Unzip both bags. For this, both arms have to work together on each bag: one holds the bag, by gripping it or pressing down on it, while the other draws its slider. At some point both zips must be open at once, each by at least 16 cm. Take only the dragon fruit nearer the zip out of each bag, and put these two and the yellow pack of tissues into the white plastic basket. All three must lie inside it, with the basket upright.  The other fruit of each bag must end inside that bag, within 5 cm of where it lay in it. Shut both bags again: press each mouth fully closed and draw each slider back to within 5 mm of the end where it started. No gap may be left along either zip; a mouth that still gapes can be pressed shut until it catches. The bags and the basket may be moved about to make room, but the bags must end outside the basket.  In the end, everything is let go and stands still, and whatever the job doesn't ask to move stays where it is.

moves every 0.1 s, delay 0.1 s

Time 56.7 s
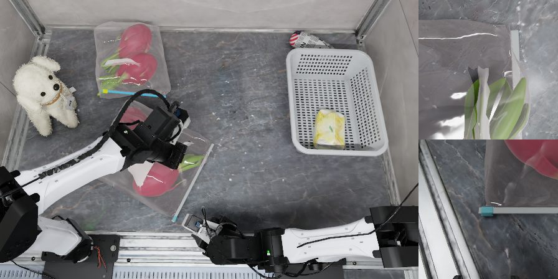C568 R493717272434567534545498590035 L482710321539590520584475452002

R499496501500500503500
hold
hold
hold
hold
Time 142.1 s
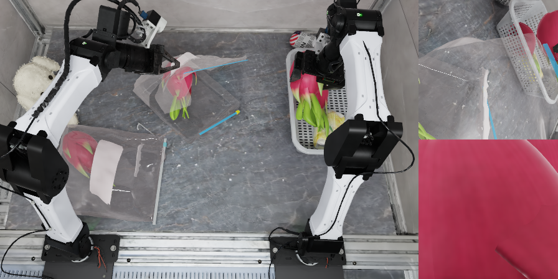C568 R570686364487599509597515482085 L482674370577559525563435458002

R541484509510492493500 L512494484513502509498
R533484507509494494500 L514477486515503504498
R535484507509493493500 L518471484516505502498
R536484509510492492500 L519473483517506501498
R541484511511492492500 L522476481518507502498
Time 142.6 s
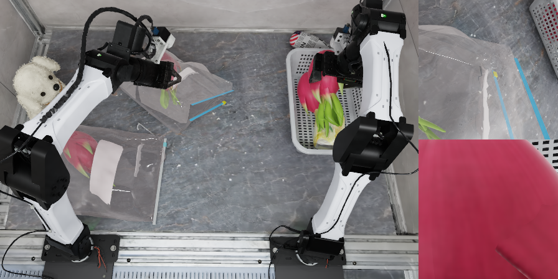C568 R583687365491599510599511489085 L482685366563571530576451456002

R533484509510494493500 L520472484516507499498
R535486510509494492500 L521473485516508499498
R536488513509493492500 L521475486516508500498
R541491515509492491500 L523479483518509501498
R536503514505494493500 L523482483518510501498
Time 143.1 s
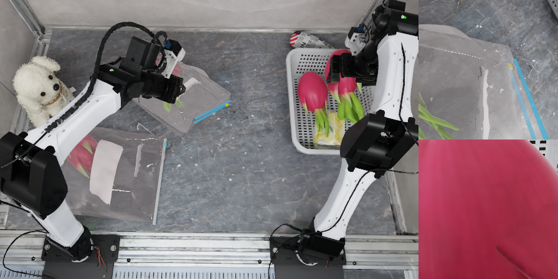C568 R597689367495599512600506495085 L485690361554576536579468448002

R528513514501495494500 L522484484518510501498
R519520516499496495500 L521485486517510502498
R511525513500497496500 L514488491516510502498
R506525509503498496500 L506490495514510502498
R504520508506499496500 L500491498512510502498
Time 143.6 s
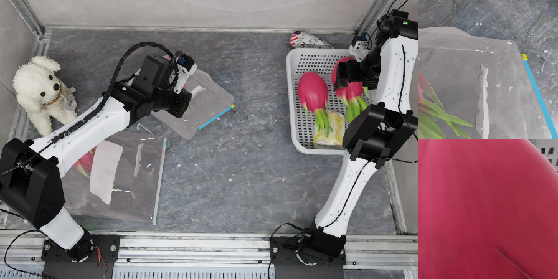C568 R606704370496600504600504499085 L488695358548575545578486439002

R505511512510499495500 L494491503511510503498
R506499518514499494500 L489493505511510503498
R506492519515499494500 L492491503508509501498
R506497518513499494500 L496489500505506499498
R506496518512499495500 L500488497503505498498
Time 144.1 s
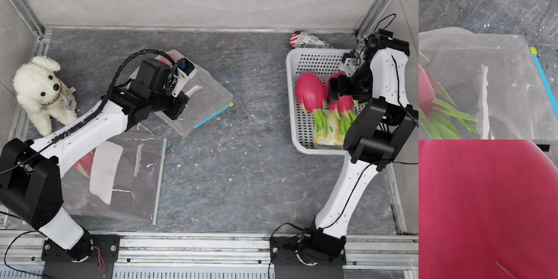C568 R606717367495600501600505499085 L485697360547574549573499432002

R506496518510500495500 L501489496502504497498
R506495517509500496514 L501489496501504496498
R505495516509500496508 L501489495501503496498
R504495514508500496506 L501489495501503496498
R503493510506500497500 L502489495500503496498
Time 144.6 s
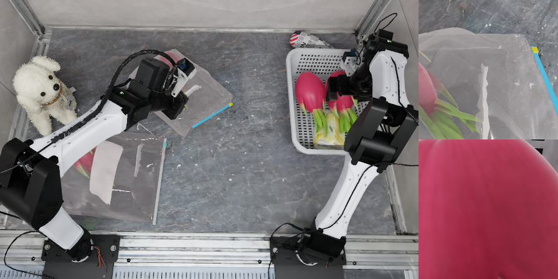C568 R607718370497600506600503500092 L485697360546574549572501431002

R503489507505500497500 L502489495500503496498
R502489504503500498500 L502489495500503496498
R501484492 L502495495501503496498
R500480481 L502500496501503496498
R500465482 L502501495500503496498
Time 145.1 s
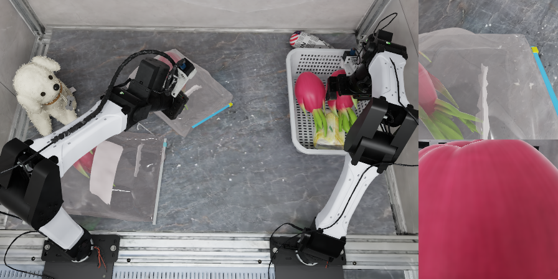C568 R607719371499600509600501500092 L485697360546573550572502431002

R500450491 L502501495499503496498
R502444499503500499500 L501501494499503497498
R498443494 L501501494499503497498
R492448484 L501501494498503497498
R487452476496500502500 L502501494498503497498
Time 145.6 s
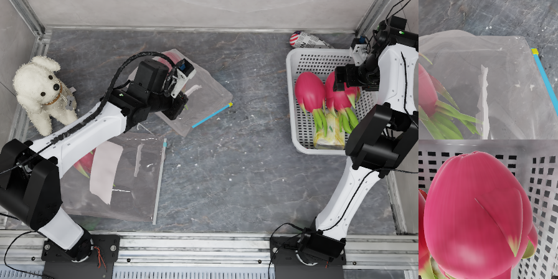C568 R607703371502599514600498500092 L485697361547572551572502431002

R488463479496500502500 L502501494498503497498
R480465477 L501501494498503497498
R471467475 L502501494498503497498
R463466473 L502501494498503497498
R456472478500501501495 L502501494498503497498
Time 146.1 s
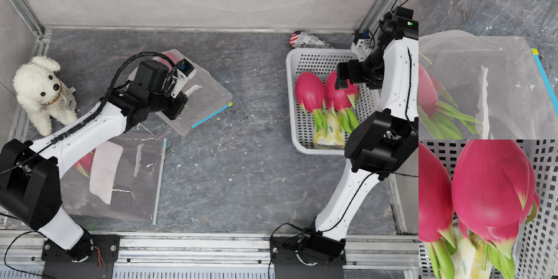C568 R602692365501599511600499501092 L485697361547572551572502431002

R453481483499502501495 L502501494498503497498
R452489487499502501492 L502501494498503497498
R467494492499503501492 L502501494498503497498
R469495493499504500492 L502501494498503497498
R467493495500504500492 L501501494498503497498
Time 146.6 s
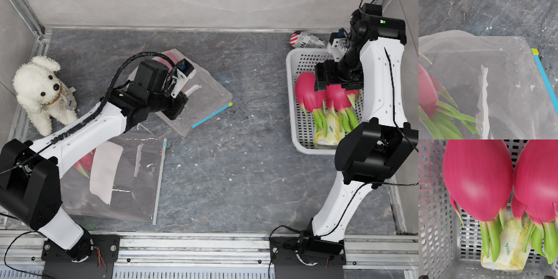C568 R585687361499600510600500504081 L485697361547572551572502431002

R460492494501504500492 L502501494498503497498
R466491495501503501492 L502501494498503497498
R466490495502503501492 L502501493498503497498
R466491495502504500492 L502501493498503497498
R460491495501504500492 L502501493498503497498
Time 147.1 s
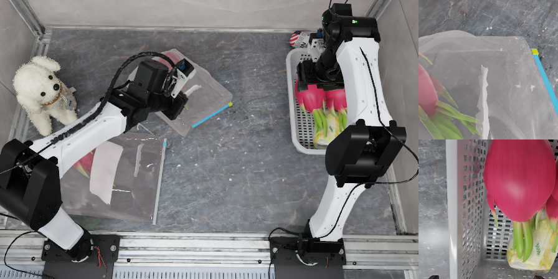C568 R571687361500600509600500503066 L485697361547572551572502431002

R467491495501503500492 L502501493498503497498
R468492495501503501492 L502501493498503497498
R468492497501504501492 L502501493497503497498
R462492497501504500492 L502501493497503497498
R468492498501503500492 L502501493497503497498
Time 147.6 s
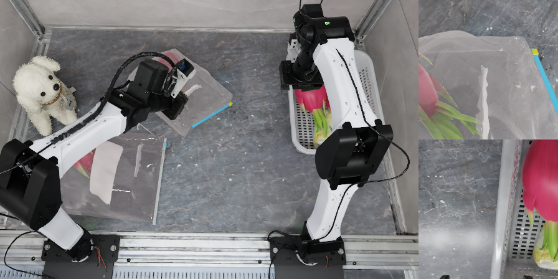C568 R557687361500599510600500503051 L485697361547572551572502431002

R470499498503499503492 L502501494498503497498
R474507498504496506492 L502500494498503497498
R475512498506491510492 L502500494498503497498
R472506501511486515493 L502501493498503497498
R470501504516482518500 L502501493498503497498
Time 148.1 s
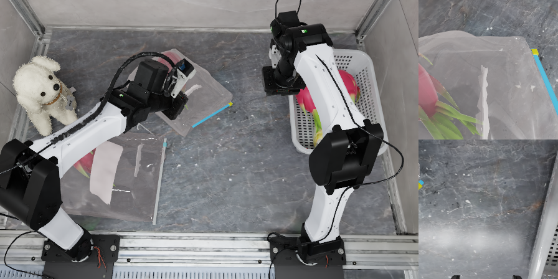C568 R546691359496599511600503508036 L485697361547572551572502431002

R470500507518480519500 L502501493497503497498
R472503509518479519500 L502501493497503497498
R473504512518479519500 L502501493497503497498
R475504512518479519500 L502501494498503497498
R478501512519479520500 L502500494498503497498
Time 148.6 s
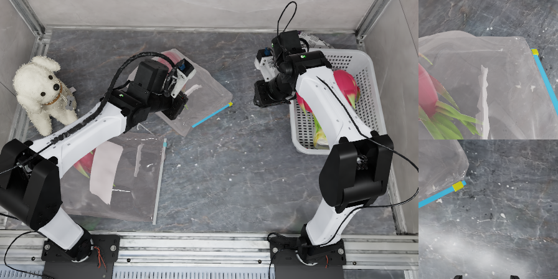C568 R538698357473594521593519531034 L485697361547572551572502431002

R480498511519480519500 L502501494498503497498
R481494510518481518500 L502501493497503497498
R482491509516483516500 L502501493497503497498
R486488508513487512500 L502501493497503497498
R488488506511489511500 L502500494498503497498
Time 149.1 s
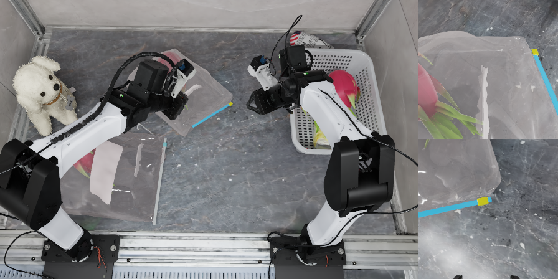C568 R533704359453584526581529551034 L485697361547572551572502431002

R489491504510490510500 L502500494498503497498
R489494502509489510500 L502500494498503497498
R490496501509489511500 L502501494498503497498
R491494502508490510500 L502501493498503497498
R493494501506493508500 L502501493497503497498
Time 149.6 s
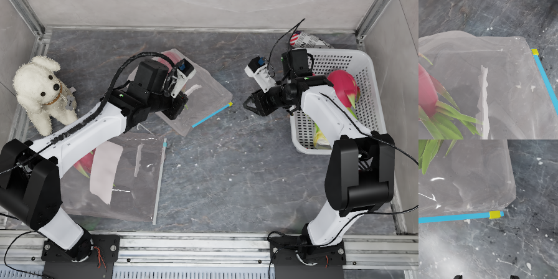C568 R531705360443578528572531562034 L485697361547572551572502431002

R494493501505495506500 L502501493497503497498
R495495500503497504500 L502501493497503497498
R496495500502497504500 L502501493498503497498
R496494500501498504500 L502500494498503497498
R497495500501498503500 L502500494498503497498
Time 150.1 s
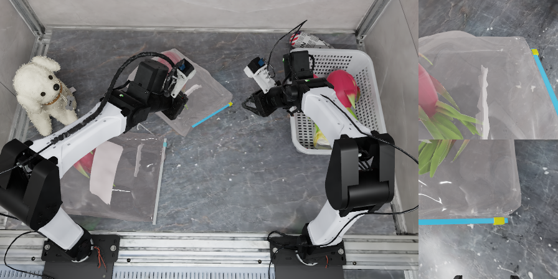C568 R529704360439574528569531566034 L485697361547572551572503431002

R499496500 L502501493497503497498
R500497500 L502501493497503497498
R500498500 L502501493497503497498
L502500494498503497498
L502500494498503497498
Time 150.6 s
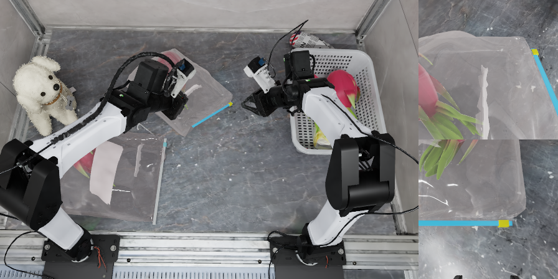C568 R529703360437573528567532567034 L485697361547572551572503431002

R495511506502500501500 L502500494498503497498
R490523511503501503500 L502500494498503497498
R485536514504501505500 L502500494498503497498
R484543515503501505500 L502500493498503497498
R484535512502501504500 L502501493497503497498
R483525512503500504500 L502501493497503497498
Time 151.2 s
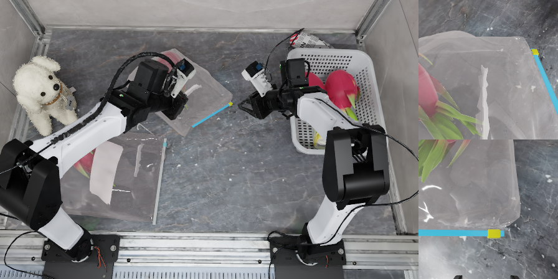C568 R527712363435569531566531568034 L485697361547572551572503431002

R484519512503501504500 L502501493497503497498
R487518509501501503500 L502500494498503497498
R487520505 L502500494498503497498
R487519503 L502500494498503497498
R487518502 L502500494498503497498
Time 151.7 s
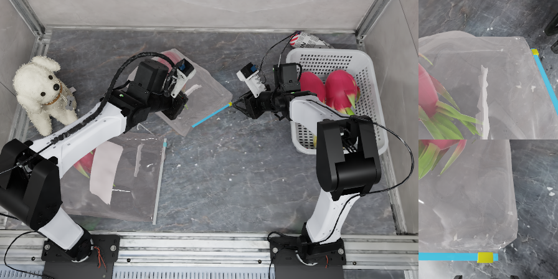C568 R523717368433566535566530569034 L485697361547572551572503431002

R490516501 L502500493498503497498
R492516502498501500495 L502500493498503497498
R493517502498501500495 L502501493497503497498
R492518502498501500495 L502501493497503497498
R493518500497501499495 L502500493497503497498
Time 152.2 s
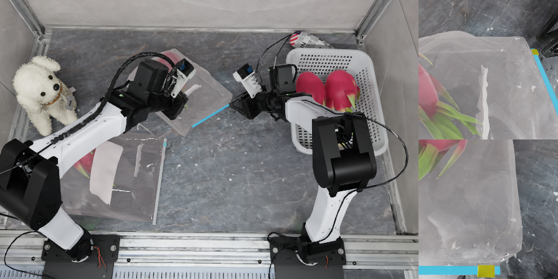C568 R521719369432565535565530570029 L485697361547572551572503431002

R493515500497501499495 L502500494498503497498
R494514500497501499495 L503500494498503497498
R494513500497501499495 L502500494498503497498
R495513500497501499495 L502500494498503497498
R495512500497501499495 L502500493498503497498
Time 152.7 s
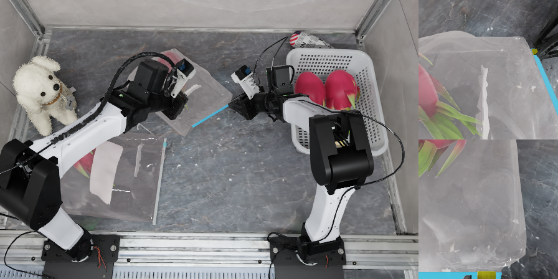C568 R520721369432565534564531570020 L485697361547572551572503431002

R496511501497502499495 L502500493497503497498
R496510501497502499495 L502501493497503497498
R496510501498501499495 L502500493497503497498
R497510500498501499495 L503500494498503496498
R498509500498501498495 L503500493498503496498
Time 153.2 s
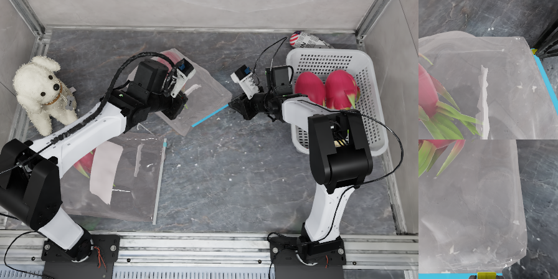C568 R519721369432564535565531570014 L484697361547572552572503431002

R499509498498501498495 L504500493498503497498
R499509498498501498509 L504500492497503497498
R499509498498501498500 L504500492497503497498
R499506497497501498500 L503500495497503497498
R498503496497501498500 L502500497497503497498
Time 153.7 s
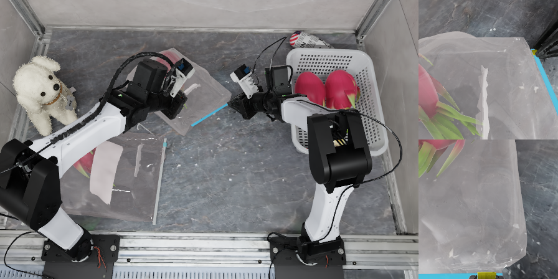C568 R519721370432564535565531569014 L484697362547571552573503431002

R498500495497500498500 L502500497497504497498
R498497494497500498500 L503500496497504497498
R491492486498500499500 L504500496497503497498
R484485477 L504500496498503498498
R478480469499500501500 L505500495498503498498
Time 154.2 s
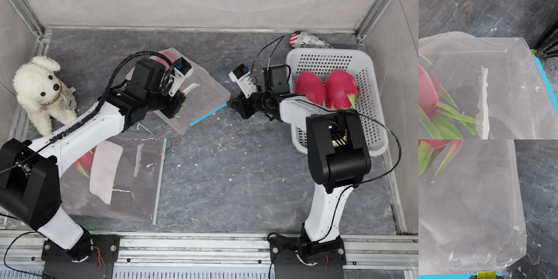C568 R518721370433565536567531568014 L483697362547571552572502431002

R474476463 L505500495497503497498
R473475463500499503500 L506500495497503497498
R474476464500499503500 L506500495497503497498
R474476464500499503500 L505500495497503497498
R475476464499499503500 L505500495497503497498
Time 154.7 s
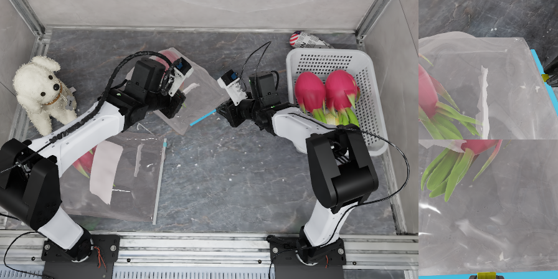C568 R508714360434565538568529568014 L483697362547571552572503431002

R475476465499499503500 L505500495497503497498
R475476465500499503500 L505500495497503498498
R477477466500499503500 L506500495497503497498
R480479469500498503500 L506500495497503497498
R484481473500498503500 L506500495497503497498
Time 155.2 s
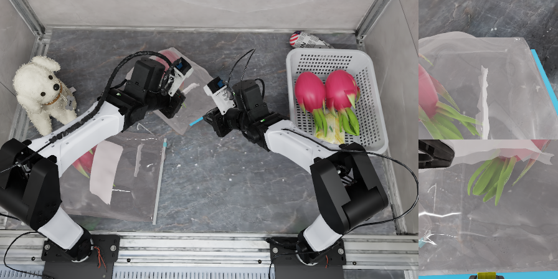C568 R499706350434564539568529567014 L483697362547571552572503431002

R490487480499498503500 L506500495497503497498
R492488482499498503500 L506500495497503497498
R493489483499498502500 L506500495497503497498
R492488482500498502500 L506500495497502497498
R493488483500498502500 L506500495497502497498
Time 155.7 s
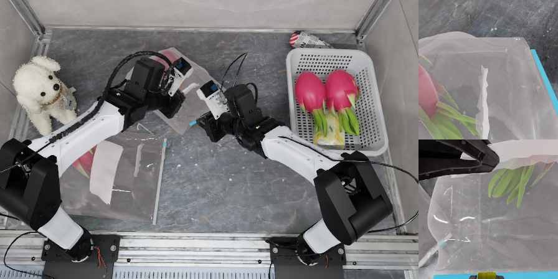C568 R494703345433563540568529567014 L483697362547571552572503430002

R494489484500498502500 L506500495497502497498
R495490485500498502500 L506500495497503497498
R495490485500498502500 L506500495497503497498
R496491486500498502500 L506500494497503497498
R498492488 L506500495497502497498
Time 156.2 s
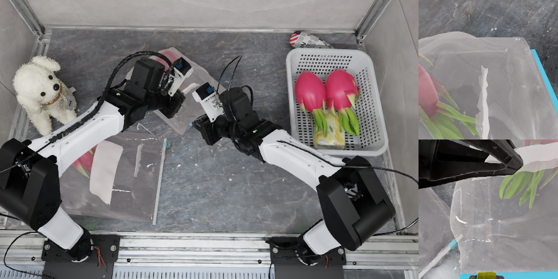C568 R492701343433563540568530567014 L483697362547571552572503430002

R499493490 L506500495497502497498
R500494490 L506500494497503497498
R501494491 L507500494497503497498
R501494491 L507500494497503497498
R501494491 L506500495497503497498
R501495492 L506500494497503497498
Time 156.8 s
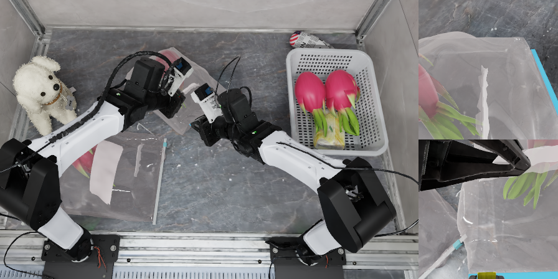C568 R491701342433562540567530568014 L483697362547571552572503430002

R502496494 L506500495497502497498
R502497495 L505500496497502497498
R501497496 L504500496498501498498
R501497497 L504500497
R500497498 L502500498
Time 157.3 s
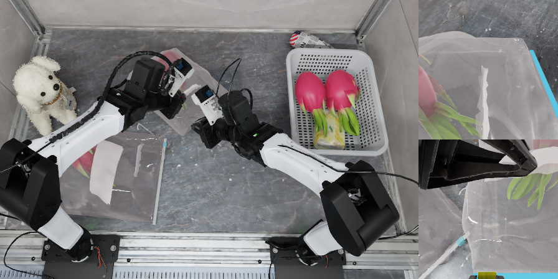C568 R491700340432562540567530568014 L484697361549571550570501429002

R500498499500499501516 L502500498
R500500500500499501516 L502500498
R499500502501499501509 L502500498
R499500507 L502500498
R506491505503502500500 L502500498
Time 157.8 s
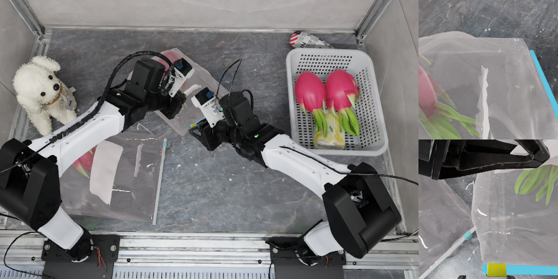C568 R491700338430562536565533569029 L484697361550571550570501429002

R513482503503502500500 L502500498
R522471499503502500500 L502500498
R527466497503502500500 L502500498
R535463494503503499500 L502500498
R539462490502502498500 L502500498
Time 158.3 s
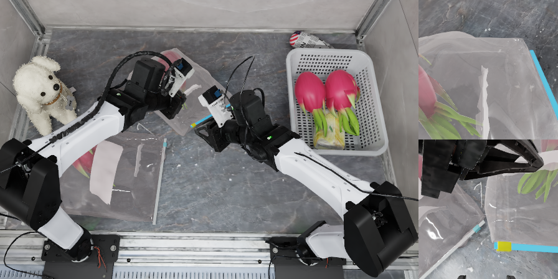C568 R497691334429561536564534569029 L484697361550571550570501429002

R528475495502502498500 L502500498
R515487502501501497500 L502500498
R504497508501501497500 L502500498
R502499512502502498500 L502500498
R501497515503502499500 L502500498
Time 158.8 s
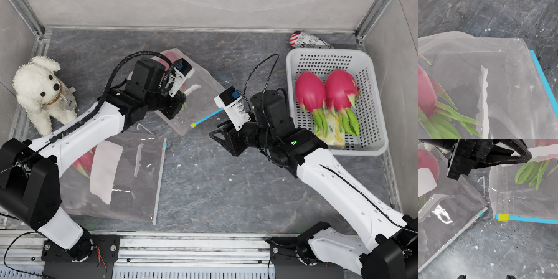C568 R505684328430562535564534569029 L484697361550571550570501429002

R500495516504503499500 L502500498
R500495515504502500500 L502500498
R500495511504502500500 L502500498
R501496508503502500500 L502500498
R500497506 L502500498
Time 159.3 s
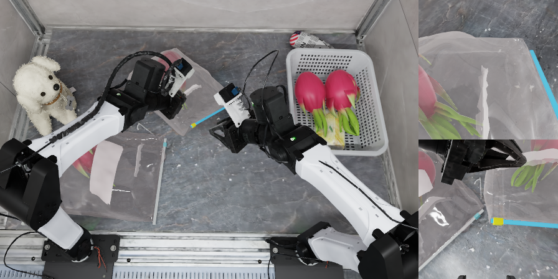C568 R505683330430562536565533569029 L484697361550571550570501429002

R500498504 L502500498
R500499502 L502500498
L502500498
L502500498
L502500498
